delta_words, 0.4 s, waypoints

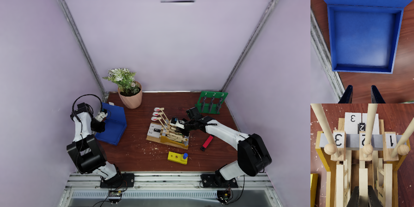R 137 774 408, -61 77 18, 23 -4 97, 10. L -369 742 400, 6 98 19, 96 0 -30, 24. Camera 884, -1 77 64, 100 1 0

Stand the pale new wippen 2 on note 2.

R left 4 down 9 away 3 tipnear 2 tipright 1 close 10 L tipaway 0 open 1
